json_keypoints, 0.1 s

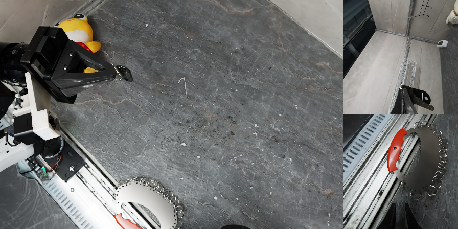R 72 -106 61, -21 56 -80, 88 47 10, 13. L 192 174 392, 55 -82 16, -6 -24 -97, 2. Camera 145 -2 750, 19 18 -97, 70 -71 0
{"right": {"points": [96.7, -174.2, 157.2, 57.1, -114.2, 59.8, 86.1, -98.7, 63.1]}, "left": {"points": [125.5, 271.5, 371.9, 191.2, 170.9, 381.0, 192.6, 176.1, 402.3]}}

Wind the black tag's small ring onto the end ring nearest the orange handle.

{"right": {"points": [98.6, -168.4, 146.9, 59.5, -106.8, 50.1, 88.2, -90.1, 55.0]}, "left": {"points": [125.4, 271.4, 371.9, 191.3, 171.2, 382.0, 192.6, 175.9, 401.3]}}
